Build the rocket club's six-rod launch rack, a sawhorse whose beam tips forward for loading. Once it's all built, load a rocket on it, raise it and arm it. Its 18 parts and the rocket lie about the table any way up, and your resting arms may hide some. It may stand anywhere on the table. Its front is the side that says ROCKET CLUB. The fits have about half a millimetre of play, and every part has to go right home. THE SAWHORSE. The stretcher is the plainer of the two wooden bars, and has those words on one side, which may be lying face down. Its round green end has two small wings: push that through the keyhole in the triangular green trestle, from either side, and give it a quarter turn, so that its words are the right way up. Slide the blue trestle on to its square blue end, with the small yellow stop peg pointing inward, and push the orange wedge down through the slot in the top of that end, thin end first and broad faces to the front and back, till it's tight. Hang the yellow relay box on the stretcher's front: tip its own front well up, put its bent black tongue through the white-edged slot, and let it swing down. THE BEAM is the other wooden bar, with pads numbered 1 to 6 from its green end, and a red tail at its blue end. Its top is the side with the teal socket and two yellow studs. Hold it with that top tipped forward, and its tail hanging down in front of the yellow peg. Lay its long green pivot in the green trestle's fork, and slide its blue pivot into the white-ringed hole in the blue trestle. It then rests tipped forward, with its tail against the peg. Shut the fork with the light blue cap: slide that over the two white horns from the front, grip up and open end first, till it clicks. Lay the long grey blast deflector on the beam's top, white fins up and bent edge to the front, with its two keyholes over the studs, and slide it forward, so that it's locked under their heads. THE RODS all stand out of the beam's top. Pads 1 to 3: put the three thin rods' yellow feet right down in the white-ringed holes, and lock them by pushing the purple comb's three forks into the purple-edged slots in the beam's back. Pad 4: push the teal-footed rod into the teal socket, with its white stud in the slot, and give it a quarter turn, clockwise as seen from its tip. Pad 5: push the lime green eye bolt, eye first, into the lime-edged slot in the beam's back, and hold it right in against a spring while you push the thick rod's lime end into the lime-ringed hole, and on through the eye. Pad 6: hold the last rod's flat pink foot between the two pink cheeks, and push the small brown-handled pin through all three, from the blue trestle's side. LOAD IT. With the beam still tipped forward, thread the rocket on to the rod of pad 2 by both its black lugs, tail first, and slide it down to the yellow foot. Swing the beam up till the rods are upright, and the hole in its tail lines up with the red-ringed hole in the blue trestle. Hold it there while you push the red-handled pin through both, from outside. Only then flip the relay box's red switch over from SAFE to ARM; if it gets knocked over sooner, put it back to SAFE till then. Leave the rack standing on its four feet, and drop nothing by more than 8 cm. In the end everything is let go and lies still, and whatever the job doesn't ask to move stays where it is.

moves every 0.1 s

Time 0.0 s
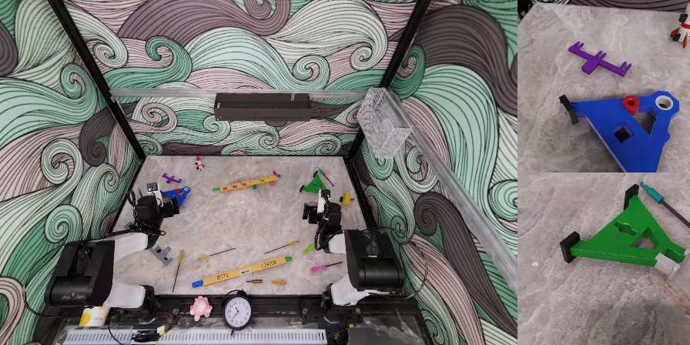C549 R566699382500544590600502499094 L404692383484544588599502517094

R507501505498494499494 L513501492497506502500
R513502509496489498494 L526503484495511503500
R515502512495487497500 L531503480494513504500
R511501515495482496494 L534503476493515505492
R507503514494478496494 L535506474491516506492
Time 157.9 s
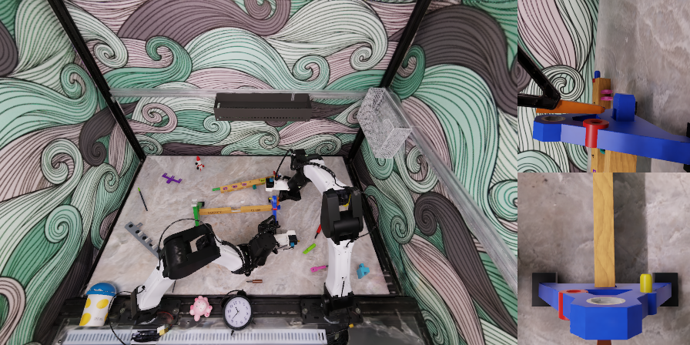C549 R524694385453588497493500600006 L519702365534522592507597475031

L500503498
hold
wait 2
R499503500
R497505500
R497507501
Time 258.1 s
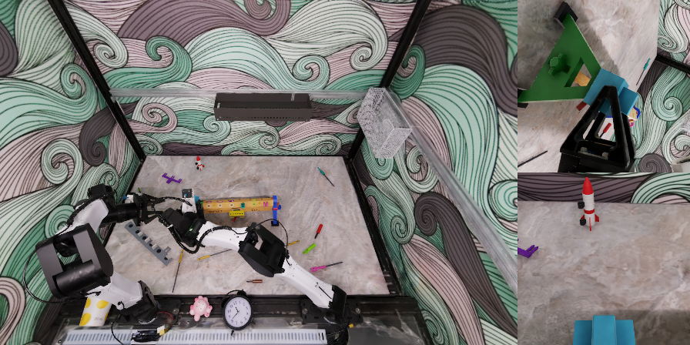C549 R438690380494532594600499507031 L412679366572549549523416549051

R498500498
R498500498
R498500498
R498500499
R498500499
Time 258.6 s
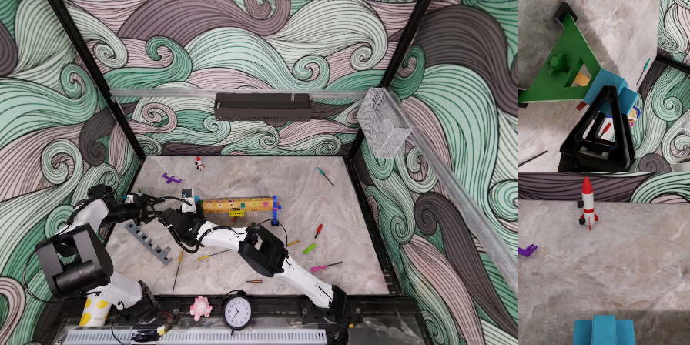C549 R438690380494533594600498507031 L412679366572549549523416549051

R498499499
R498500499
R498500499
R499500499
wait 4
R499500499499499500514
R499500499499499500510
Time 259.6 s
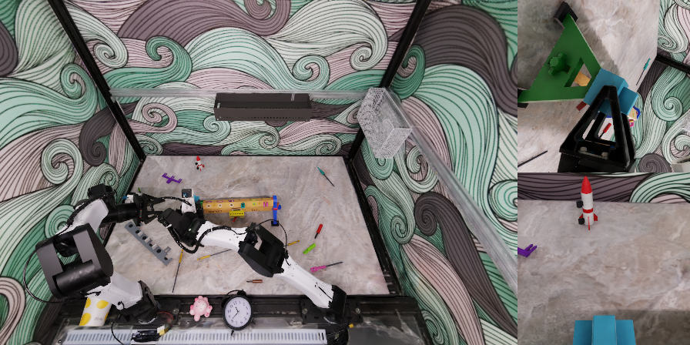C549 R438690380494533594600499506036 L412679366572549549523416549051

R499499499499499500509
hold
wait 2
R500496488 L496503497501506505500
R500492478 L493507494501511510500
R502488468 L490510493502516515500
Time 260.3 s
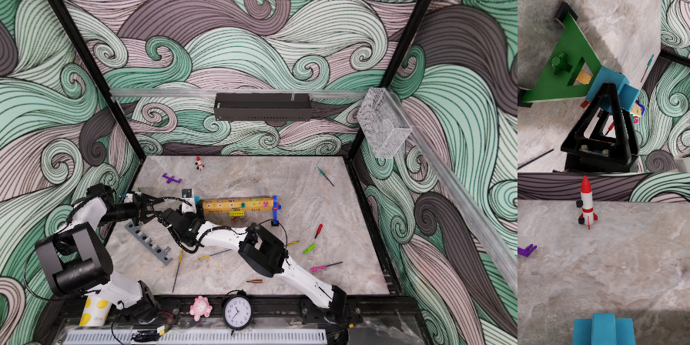C549 R438691379495533594600498506041 L411678366572551547529416546051

R503485461 L488514491502519518500
R500482468 L489517488501521519494
R498469482504501506500 L489518486501522520494
R498458495506503510500 L489518485501523520495
R499456500507503510500 L488518484501523520500
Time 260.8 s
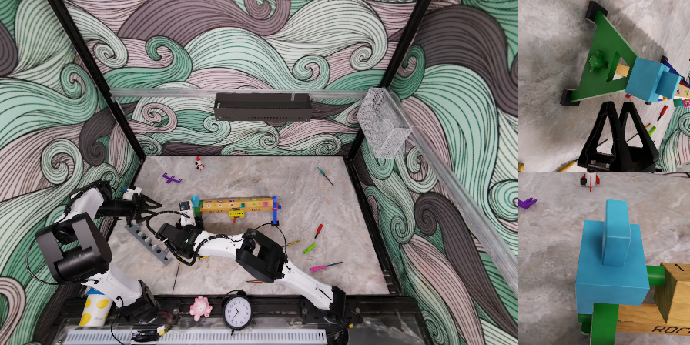C549 R438698369495539592599490510041 L407681364569564534556423532045

R499455501507503510500 L488518485500523520500
R498454501507503510500 L487518485500523520500
R498457501507503510500 L487518486500523520495
R498467501506502508500 L486518486500523520495
R499481501504502505500 L486517486500524520495
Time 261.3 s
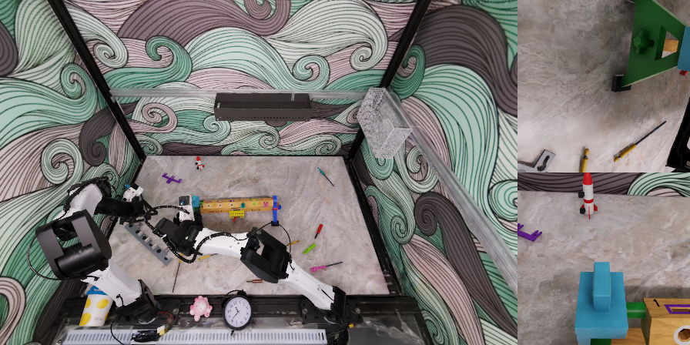C549 R439687370494534594600498507041 L402686360559578522577438513040

R499495501 L487517487500524520500
R499505500 L487517488500524520500
R499506500 L486516488500524520500
R498506500 L485515489500524521495
R498506500 L484515489500523521495
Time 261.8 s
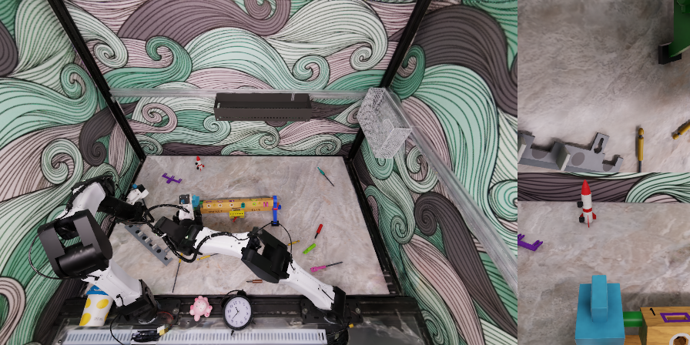C549 R439685370495532594600499505041 L398690356545589510589456490035

R498506500 L484514489501523521495
R499506500 L483514489502523521500
R499507500 L483513489503524522500
R499508499 L483512490503524522500
R499508499 L486509494502518517500
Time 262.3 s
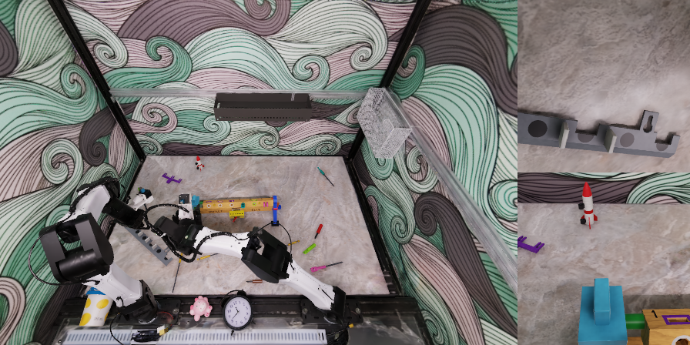C549 R438685370495532595600500505041 L394694352527596504591476466032

R500508499 L486508495502516516495
R500506499 L487508496502515515495
R500503499 L488508495501515515500
L488507496501515515500
L488506497502515515500
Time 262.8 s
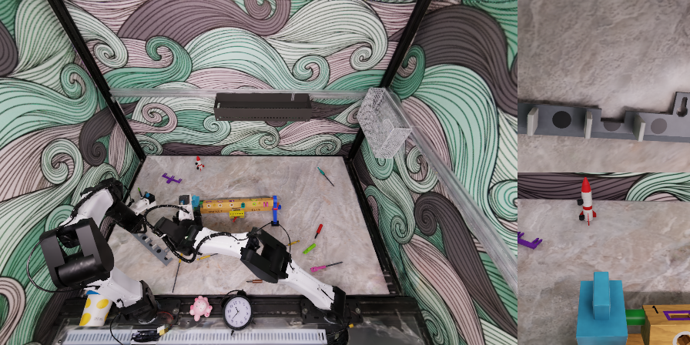C549 R439686370495533594600499505041 L391697350514599504587490452028

L488507496502515514500
L489505497501513513500
L491503500501509510500
L493502501500506507500
L495501501500504505500
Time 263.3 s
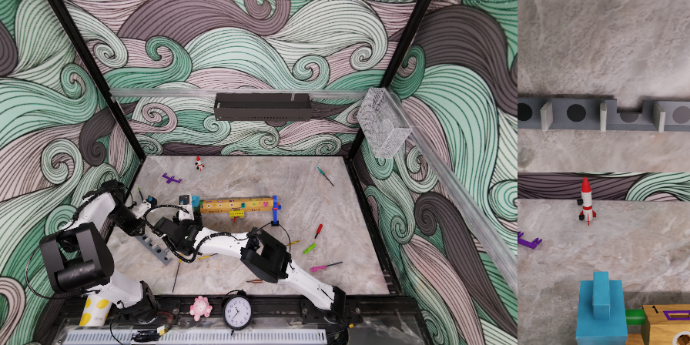C549 R439686370495533594600499505041 L389698349506600505582498443028

L496501500499503504500
L497501500499503504500
L498501500499502503500
hold
hold
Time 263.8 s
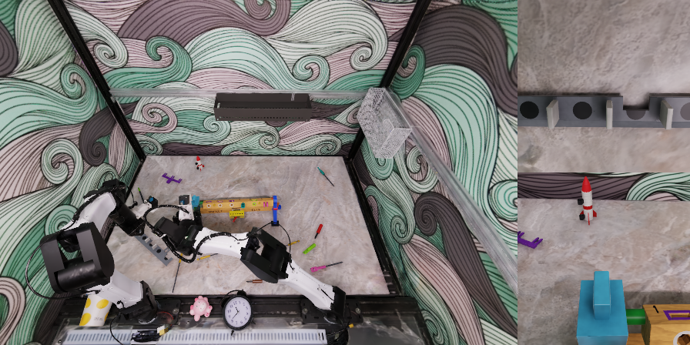C549 R438686370495533594600499506041 L388698349502600505581501441028

hold
hold
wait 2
L502508499500500499492
L504516498500499499492
L505521498500499498491
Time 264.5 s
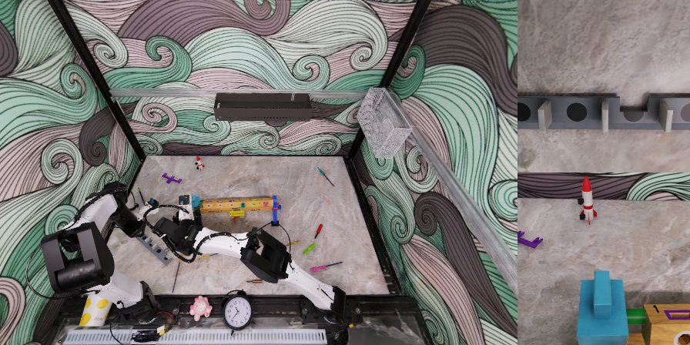C549 R438686370495533594600499506041 L389701348502600503581500441019

L504521501501499498495
L502519505
L502519506
L502519506
L502519506
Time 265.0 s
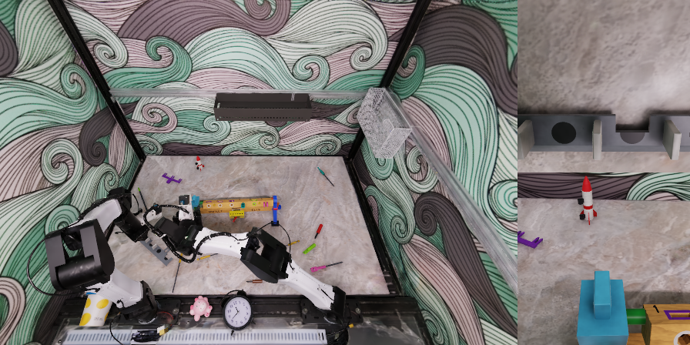C549 R438686370495533594600499506041 L389708347502600504580500440016

L502518506
L502516505
L502514504
L502513504
L503513504
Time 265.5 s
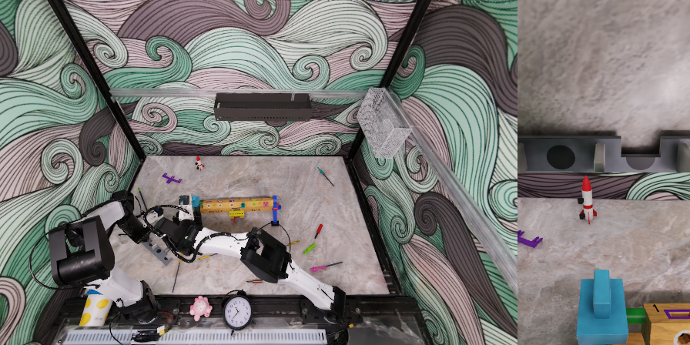C549 R438686370495533594600499506041 L389713348502600505580501440016

L503513503
L503512503
L503509502
L503506502
L503504501
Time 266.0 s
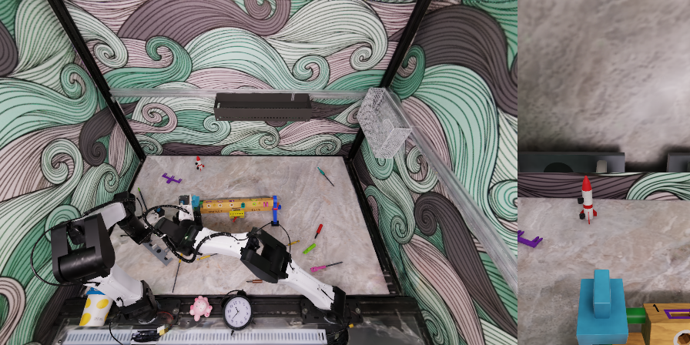C549 R438686370495533594600498506041 L389715349502600505580502440016

L503504501
L503504500
L503504500
L503503500
L502502500
hold
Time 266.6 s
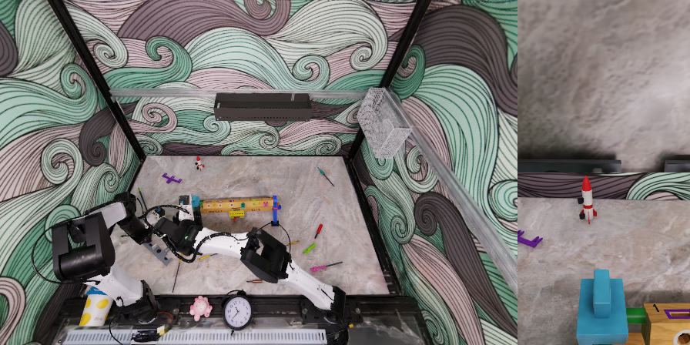C549 R438686370495533594600498506041 L390716349504600504581500441016

hold
L500500500500500500485
L500500500500500500485
hold
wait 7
R507494488495498502500
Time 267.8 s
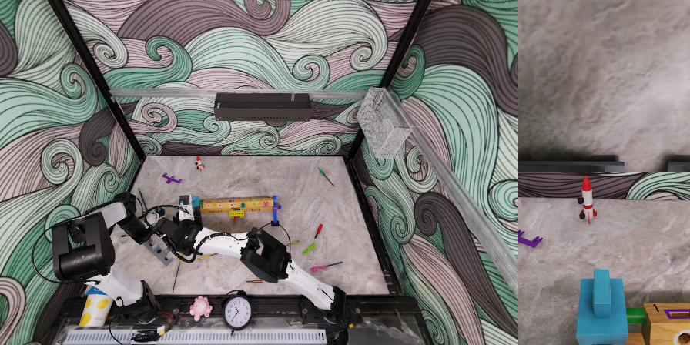C549 R439687370495533594600498506041 L390716349504600505581500441004

R515489476490497504500
R521479466486496506500
R513466474491497509500
R516459483488498513500
R523468489483499513500
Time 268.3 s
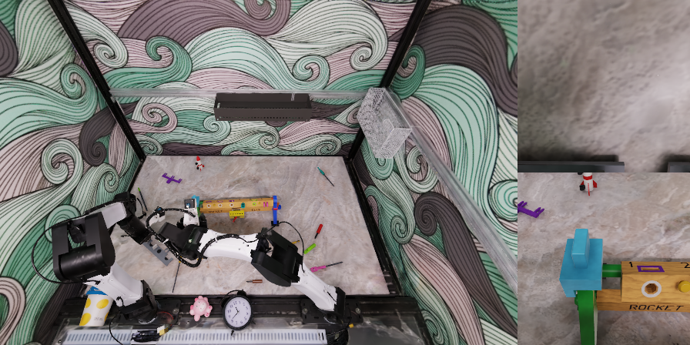C549 R445685360489547588599502511041 L390716349504600505581500442004

R531480495478499512500
R533482501476499512500
R532483505475500514500
R530485504475499514500
R528486500475498515500
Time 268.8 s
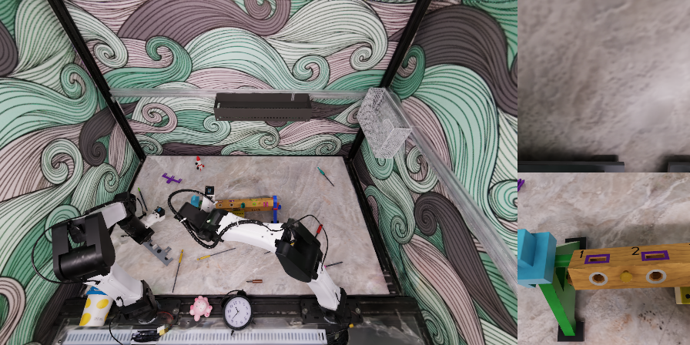C549 R457682363482568571598518507041 L390716349504600505581500442004

R526486498475497516500
R525485498476497517500
R524483498477497519500
R524482497478497519500 L500485499
R523481497478497520500 L501470499
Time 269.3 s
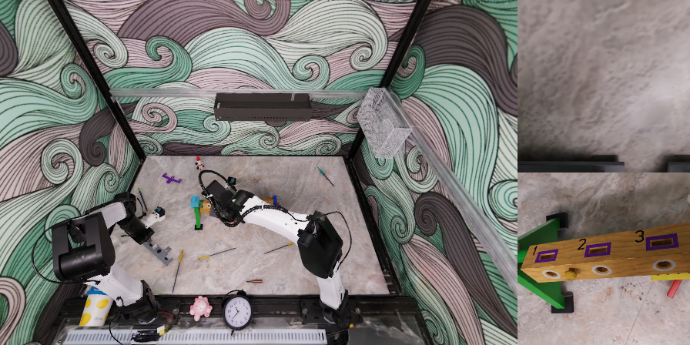C549 R469681365470582548594535499041 L390716349504600504581499442005

R513482495485497516500 L501471499
R510482494486497516500 L512466504506498500497
R510483494487497516500 L524466506511496499497
R511482495488497515500 L529468506512495497497
R515479499489499516500 L534470506513493496497
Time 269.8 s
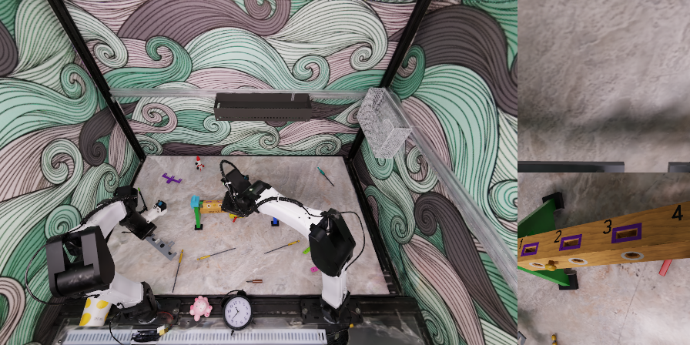C549 R475681366458585533588547492041 L396706350505599511582503443005

R515477500489499517500 L535474505513491495497
R514478498489498517500 L538475506514491495497
R513478498490498518500 L538473508516490495497
R513478498490498519500 L537472511516488494497
R512477497491497519500 L535472513517488494497
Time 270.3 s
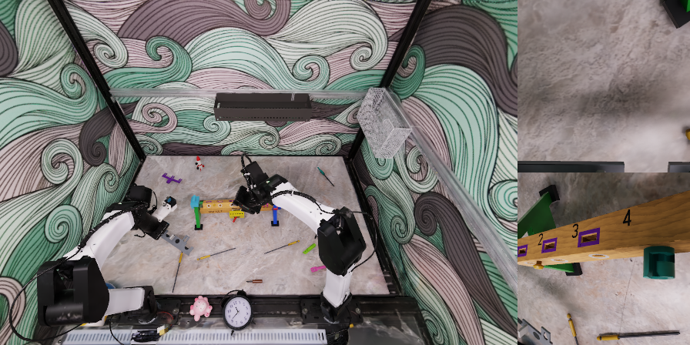C549 R484681367445581519579558480041 L413697350509596527587505450005

R511474500492497520500 L534472515518487494497
R510473500493497521500 L534471516519487495497
R510473500494497521500 L532470517519487496497
R511473500495497521500 L532472519520486496497
R511472501495497522500 L532473520521484495497
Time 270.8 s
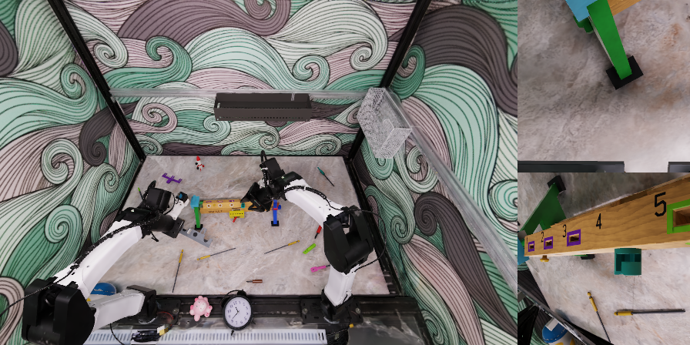C549 R491680369431572509567568469041 L430689352513590542591506458005

R510472501496497521500 L528476520521485495497
R511472501496497522500 L530477522522484495497
R512472500496497524500 L532477525524483494497
R511473500497497522500 L529478524523484494497
R512472500498497523500 L529482526524483493497
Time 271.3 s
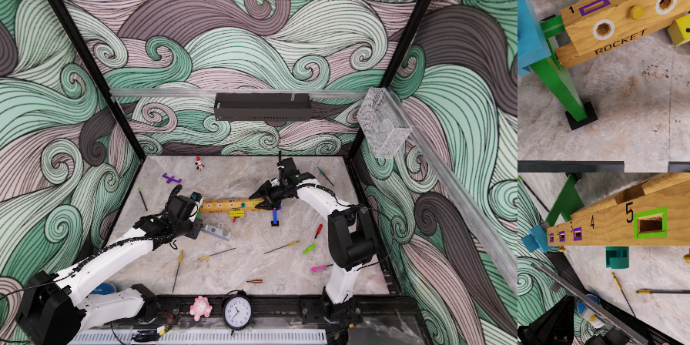C549 R498679371418557503551575459041 L445687354512581557594508468005

R512471501498497524500 L531486527525482493497
R511473500498497522500 L530487525524484493497
R506475499500497517500 L532485526525484492497
R500478499502497512500 L533482527526483491497
R498482498503497508500 L532481526525484491497
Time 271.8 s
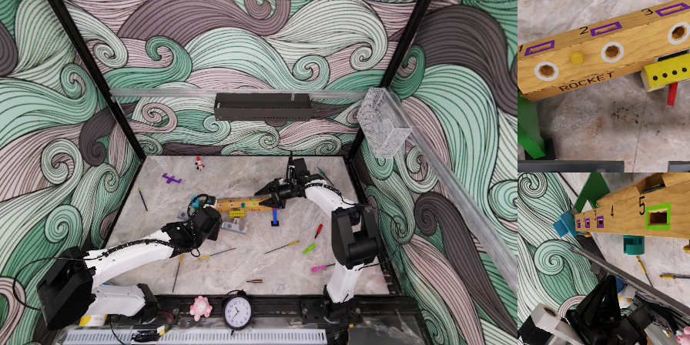C549 R502676372410544502538581455041 L458690357508571570597510479005

R498484497503497506500 L534482524526484490497
R499486498503498505500 L536479525527483489497
R499486498503498505500 L535476524526484488497
R499488498503498504500 L533473524525485488497
R500490499503499503500 L529469524525486487497
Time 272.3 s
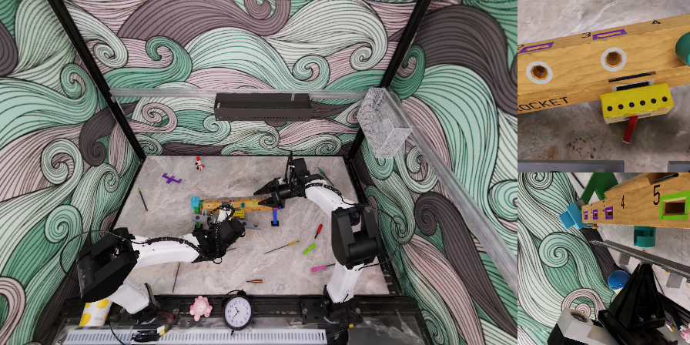C549 R501674371408540500536582456041 L473695360501556583599510492005

R500492499503499502500 L526470521523487488497
R501493500 L522472518520489490497
R501497500 L518473516518490491497
L512473514515491492497
L507476514513492493497
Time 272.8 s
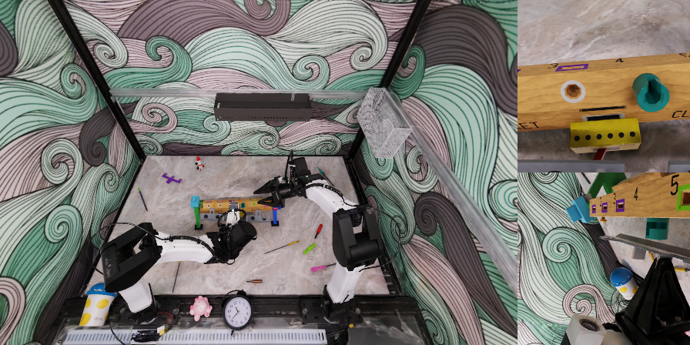C549 R501672371408538500535584459041 L480695363498546589600506499005

L504478515511493494497
L503481516510494494497
L503482517509495495497
L503483517509495495496
L502482516508495496497
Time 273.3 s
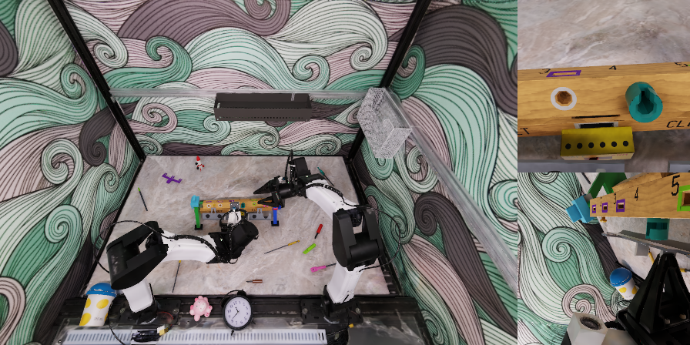C549 R501672371408538500535584459041 L481695365498543590600503501005

L501481514508495496497
L501480512508496497497
L501480511508496497497
L500481511507496497497
L500481510507496498497
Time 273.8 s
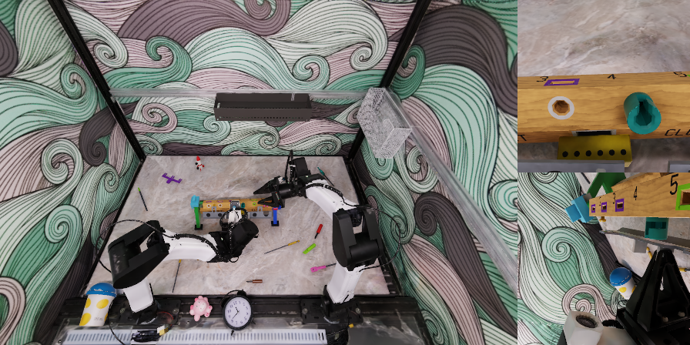C549 R501672371408538500535584459041 L482694367498541591600501502005

L500483509506496498497
L499488506505497499496
L499494503503498499497
L498498501
hold
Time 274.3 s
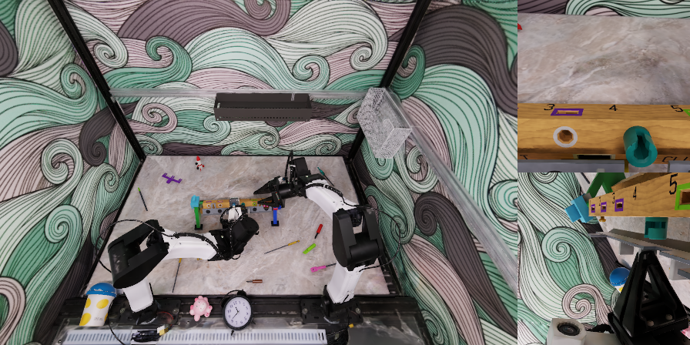C549 R501672371408538500535584459041 L482690369495536593600499505005

L500502499
L500502499
L500502499
L500502499
L500502499
L500502499
L500502499
L500502499
L500503501
L500504502
L500504504500501501496
L500504505
L501503506501501501496
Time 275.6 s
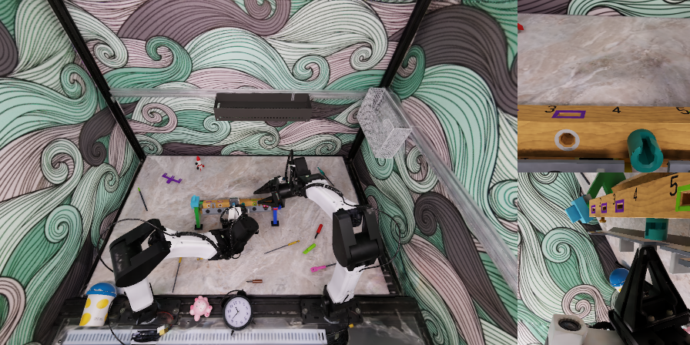C549 R501672371408539500535584459041 L481691370494535593600500506005

L501504505
L501504505502501501496
L501504505
L501503503
L500502501
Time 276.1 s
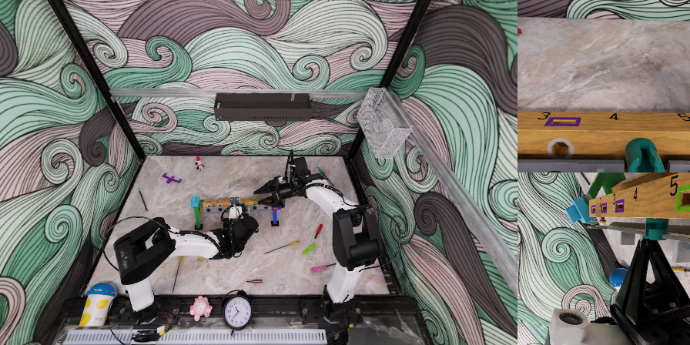C549 R501672371408539500535584459041 L482692372495534594600501506005

hold
L499502500
L499502500
L499502500
hold
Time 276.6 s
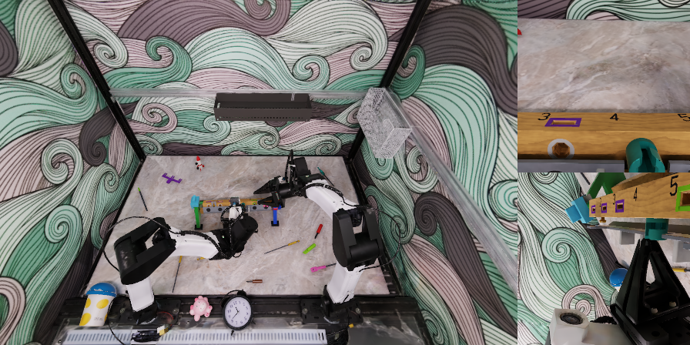C549 R501672371408539500535584459040 L482692372495533594600501505005

hold
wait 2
L500502501
L500502502
L500502503
L500502503
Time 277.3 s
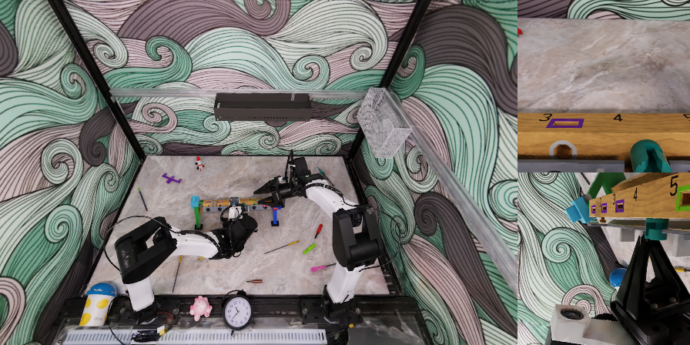C549 R501672371408539500535584459040 L481692373494534594600501506005

L501501502
L501502501
L501502501
L500502500
L500502500
